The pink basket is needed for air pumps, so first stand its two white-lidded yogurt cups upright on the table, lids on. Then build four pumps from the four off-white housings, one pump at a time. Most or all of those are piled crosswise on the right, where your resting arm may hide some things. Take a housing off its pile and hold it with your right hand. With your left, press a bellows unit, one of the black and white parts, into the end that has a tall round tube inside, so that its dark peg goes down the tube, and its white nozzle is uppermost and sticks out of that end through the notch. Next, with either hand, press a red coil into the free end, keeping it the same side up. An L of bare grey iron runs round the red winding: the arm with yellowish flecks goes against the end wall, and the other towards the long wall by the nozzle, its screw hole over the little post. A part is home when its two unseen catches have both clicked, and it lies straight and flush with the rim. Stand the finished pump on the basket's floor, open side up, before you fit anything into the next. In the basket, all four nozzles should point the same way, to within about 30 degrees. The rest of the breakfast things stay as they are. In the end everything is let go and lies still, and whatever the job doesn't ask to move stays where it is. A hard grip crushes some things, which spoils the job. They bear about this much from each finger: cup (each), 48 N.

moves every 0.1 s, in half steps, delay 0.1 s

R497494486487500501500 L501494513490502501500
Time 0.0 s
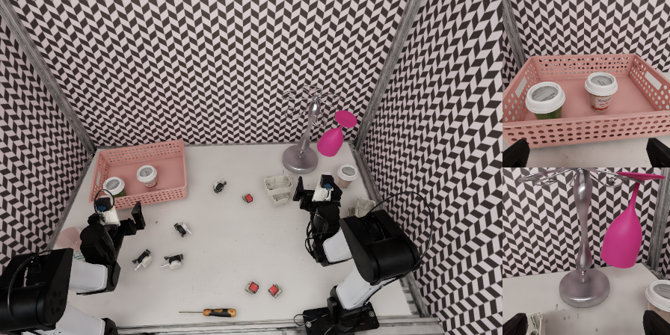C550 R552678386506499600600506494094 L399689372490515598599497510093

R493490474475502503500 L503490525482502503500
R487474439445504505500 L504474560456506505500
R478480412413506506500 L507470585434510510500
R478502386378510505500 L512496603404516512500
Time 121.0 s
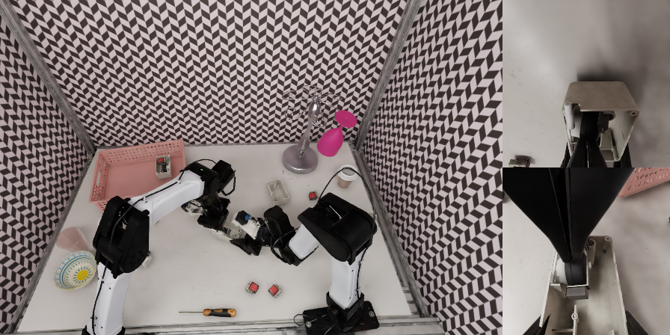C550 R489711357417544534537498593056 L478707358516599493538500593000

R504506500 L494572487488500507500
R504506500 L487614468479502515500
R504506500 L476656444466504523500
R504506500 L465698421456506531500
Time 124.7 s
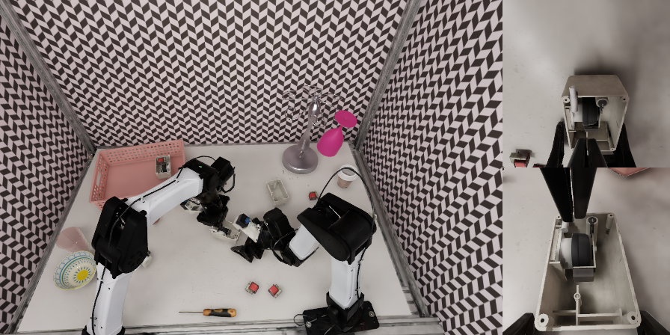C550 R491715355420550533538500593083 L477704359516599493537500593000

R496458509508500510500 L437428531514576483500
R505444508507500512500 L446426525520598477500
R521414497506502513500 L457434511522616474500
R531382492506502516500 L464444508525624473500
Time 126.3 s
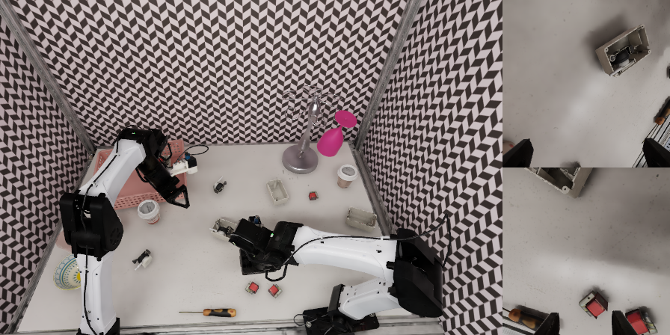C550 R502695325480596520598518512043 L445687371543589484553461425087

R509526453489614476500 L473510520567616455500
R503526462496604481500 L474512521573616454500
R494518477504580493500 L475534517563606457500
R483510489506558502500 L479554518554596461500
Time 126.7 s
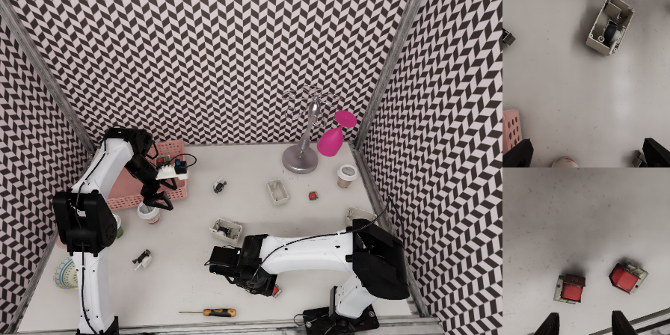C550 R505702316509599515595496468043 L439687374549586485507479402087

R474506500507536512500 L491572513528570471500
R470506507507522514500 L501578510509546479500
R467502507506512516500 L507552507501526487500
R469500508506508516500 L508524505500514488500
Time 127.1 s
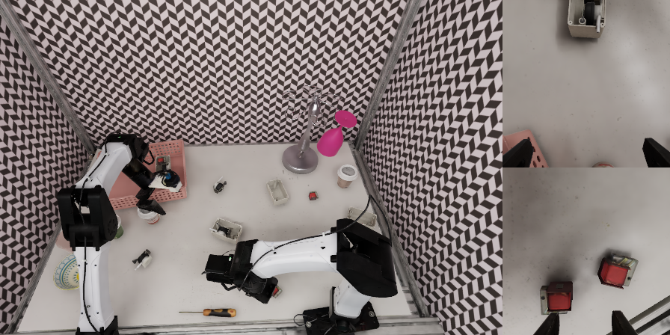C550 R507706313518598513585491448043 L436697376554582480468498405087

R470496507505504515500 L508504503502508489500
R472496506505502515500 L508502503501506491500
R472494506505502515500 L507504500498504492500
R472494506505502515500 L507504500498502492500
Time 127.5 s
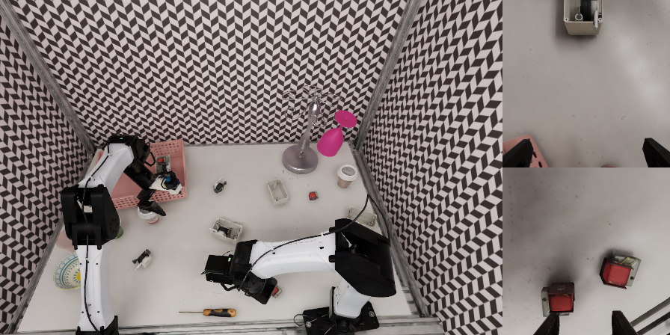C550 R506706314518598513584492446043 L436698377554582479464500407087

R475494505504502512500 L507506500495502492500
R481494504503502509500 L504508498494500494500
R486492503502500508500 L500506496494500498500
R492492502 L499502490494500498500
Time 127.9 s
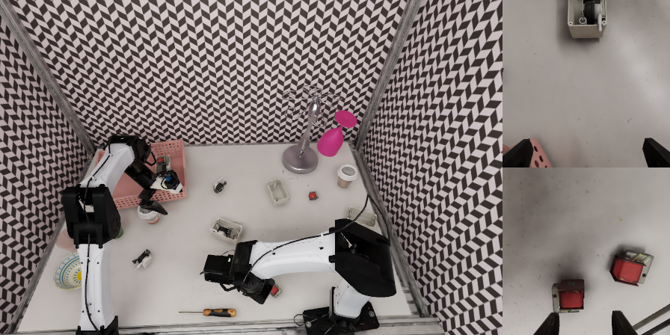C550 R504706314514598514584496445043 L437698378556580480463502407087

R494492501 L499496490
R497494501 L498496492
L497498491
L498498489494498501500
